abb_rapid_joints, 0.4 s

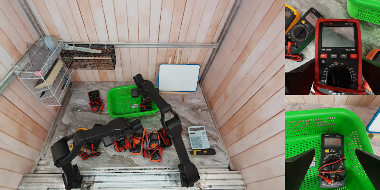R joints 28 138 130 -56 20 24, 530 -95 113, 52 -11 -84, -5 -99 9, 85. L joints -57 103 77 -70 -24 -88, 223 87 97, 30 30 -91, 51 -85 -12, 71. Camera -116 -59 907, 63 -1 -78, -1 -100 0
T_ROB_R: MoveAbsJ [27.5,137.6,130.0,-56.1,20.0,24.3], vmax, fine, tool0;
T_ROB_R: g_MoveTo 85.5;
T_ROB_L: MoveAbsJ [-57.3,103.1,77.3,-70.0,-24.3,-88.3], vmax, fine, tool0;
T_ROB_L: g_MoveTo 71.0;

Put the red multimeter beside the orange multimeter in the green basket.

T_ROB_R: MoveAbsJ [27.6,137.6,130.0,-56.1,20.0,24.4], vmax, fine, tool0;
T_ROB_R: g_MoveTo 85.8;
T_ROB_L: MoveAbsJ [-57.2,102.7,78.7,-71.6,-24.5,-88.1], vmax, fine, tool0;
T_ROB_L: g_MoveTo 30.6;
